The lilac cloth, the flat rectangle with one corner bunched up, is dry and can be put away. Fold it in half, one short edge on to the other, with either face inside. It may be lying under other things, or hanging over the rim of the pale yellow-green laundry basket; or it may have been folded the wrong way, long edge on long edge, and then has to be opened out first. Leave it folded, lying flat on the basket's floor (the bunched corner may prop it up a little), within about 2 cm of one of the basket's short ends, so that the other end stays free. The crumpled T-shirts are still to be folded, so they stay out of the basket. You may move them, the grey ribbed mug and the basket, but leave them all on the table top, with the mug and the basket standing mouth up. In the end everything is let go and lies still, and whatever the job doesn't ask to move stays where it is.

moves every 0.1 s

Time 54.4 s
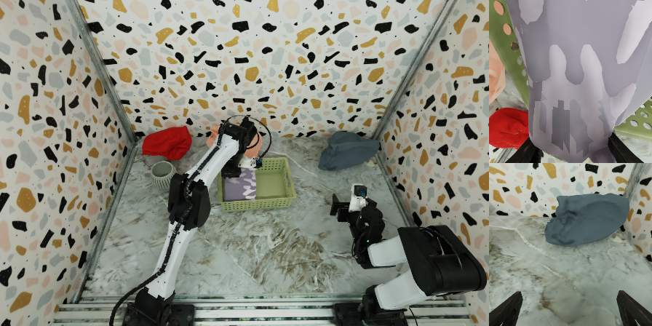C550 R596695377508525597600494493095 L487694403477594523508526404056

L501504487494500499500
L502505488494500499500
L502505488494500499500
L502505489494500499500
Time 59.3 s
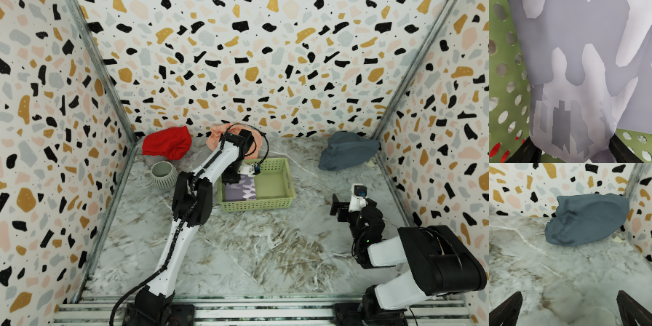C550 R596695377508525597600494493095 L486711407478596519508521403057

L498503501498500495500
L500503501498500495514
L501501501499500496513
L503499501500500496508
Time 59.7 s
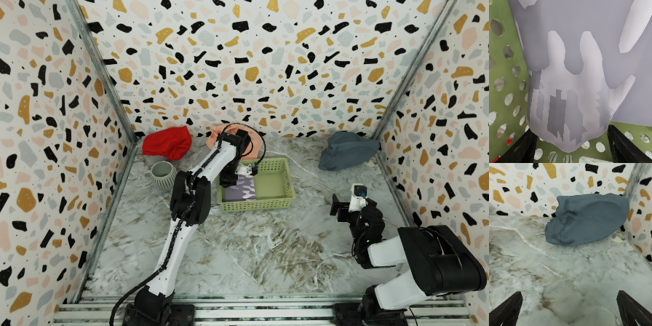C550 R596695377508525597600494493095 L484712407479596516508518402069

L507499502501500496500
L508498503501500495500
L509496504502500495500
L508487504503500495500
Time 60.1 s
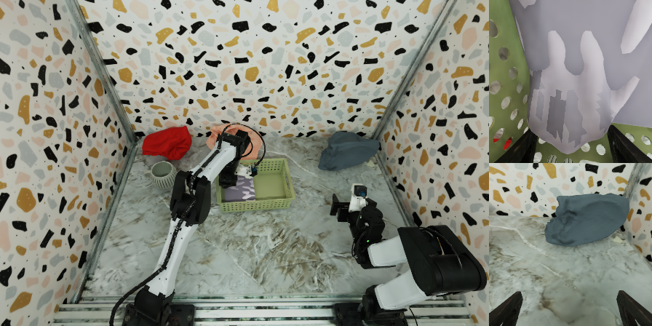C550 R596695377508525597600494493095 L484713406478596515508517402069

L508477504505499495500
L507458502506500493500
L506439501508500490500
L503421491507502483500
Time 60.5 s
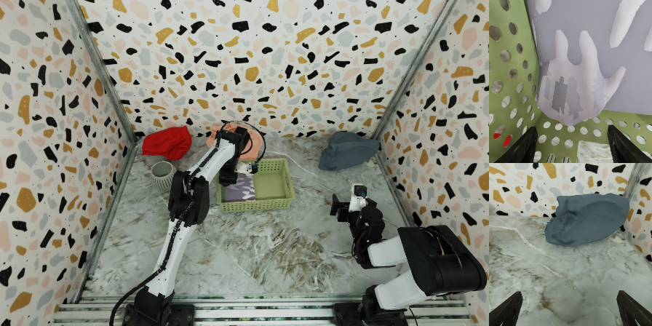C550 R596695377508525597600494493095 L484708406481597516508518402069

L499412482505504476500
L496425478502505476500
L497444478499505478500
L505475486497505485500
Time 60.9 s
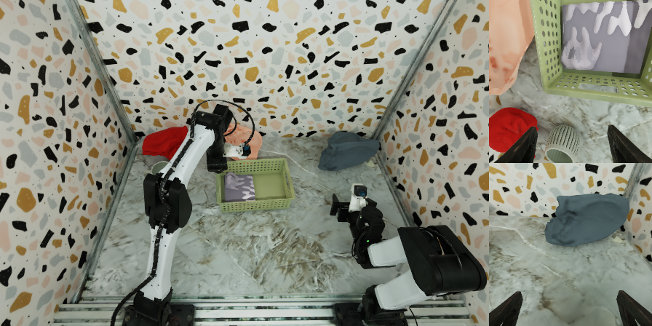C550 R596695377508525597600494493095 L481681401501597524511523403069

L510498490495504491500
L511506495496503495500
L509505498498502496500
L508505499499502497500
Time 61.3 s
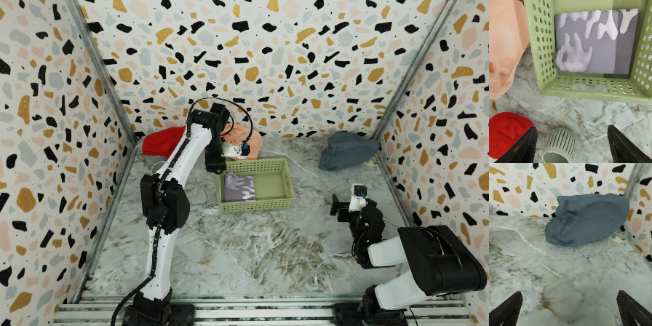C550 R596695377508525597600494493095 L481680399507598520509519402069

L508505500499501497500
L507502502
L505500504
L504500504
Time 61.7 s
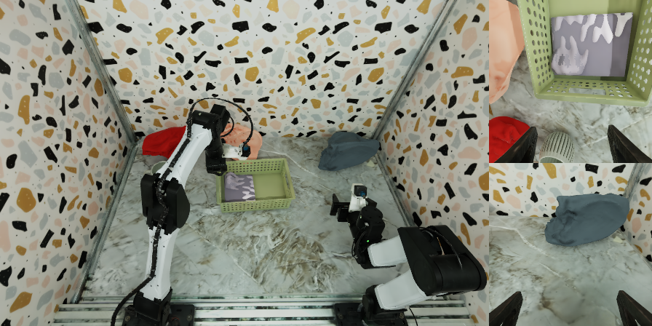C550 R596695377508525597600494493095 L482680398509598518509517402069

L502500504
L501500503
L500501502
hold
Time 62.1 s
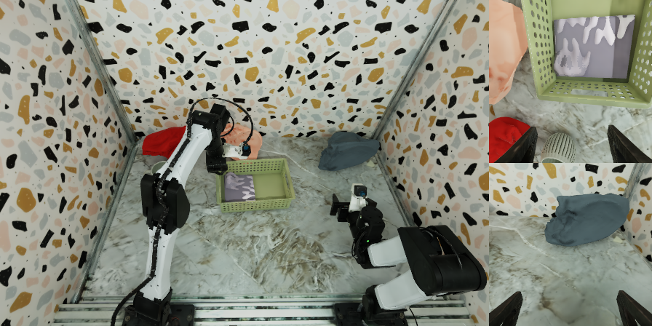C550 R596695377508525597600494493095 L483680399510598520509519402069

hold
hold
hold
hold
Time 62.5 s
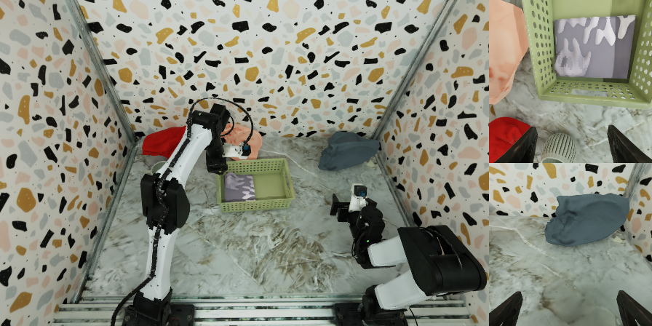C550 R596695377508525597600494493095 L483680399510598520509519402069

hold
hold
hold
hold
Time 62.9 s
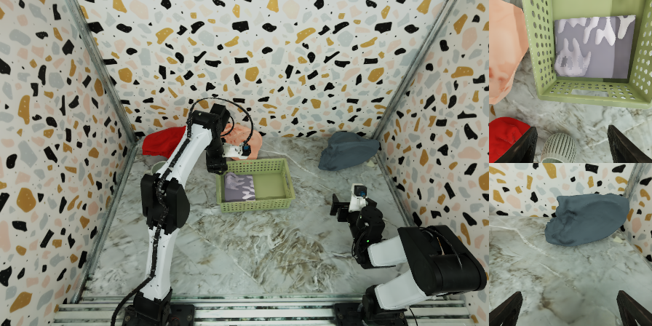C550 R596695377508525597600494493095 L483680399510598520509519402069

hold
hold
hold
hold
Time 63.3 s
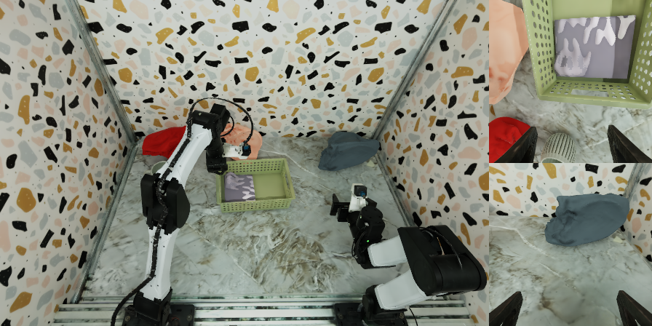C550 R596695377508525597600494493095 L483680399510598520509519402069

done
